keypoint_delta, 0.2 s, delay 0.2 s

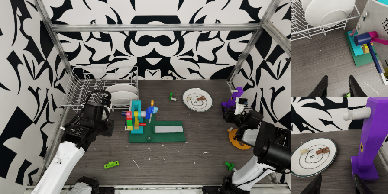R 486 778 550, -11 32 94, 99 13 7, 52. L -163 675 386, 16 77 62, 97 0 -25, 33. Camera 887, 1 78 63, 100 -1 0

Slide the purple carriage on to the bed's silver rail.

R547521510518475514529457506 L500500500504500499496500501
